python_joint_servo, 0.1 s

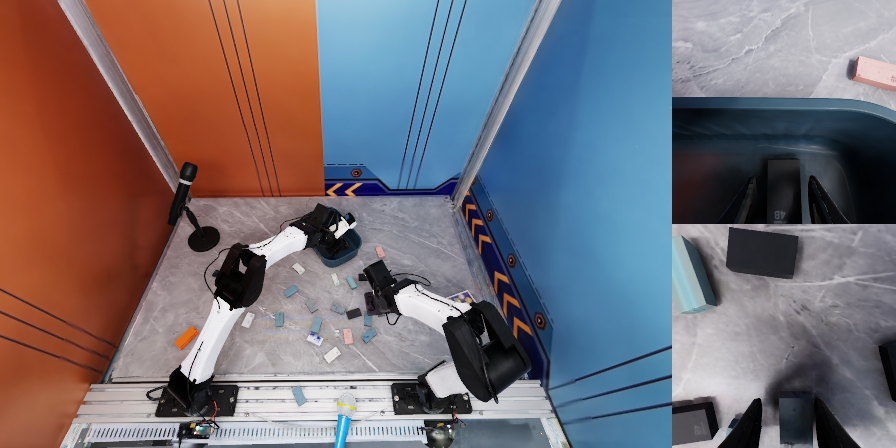R joints 28 83 38 -26 6 18, 258 -192 20, 34 5 -94, 14 -99 0, 39. L joints -34 145 119 -25 17 18, 494 -87 28, 34 -56 -75, -85 -52 1, 38. Camera -126 -61 874, 64 0 -76, -1 -100 -1
right.servo_j([0.480, 1.446, 0.660, -0.454, 0.109, 0.319])
right.gripper.move(0.039)
left.servo_j([-0.596, 2.533, 2.070, -0.435, 0.292, 0.315])
left.gripper.move(0.038)

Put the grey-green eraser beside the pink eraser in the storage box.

right.servo_j([0.472, 1.464, 0.628, -0.428, 0.098, 0.308])
right.gripper.move(0.036)
left.servo_j([-0.597, 2.477, 2.145, -0.607, 0.280, 0.316])
left.gripper.move(0.039)
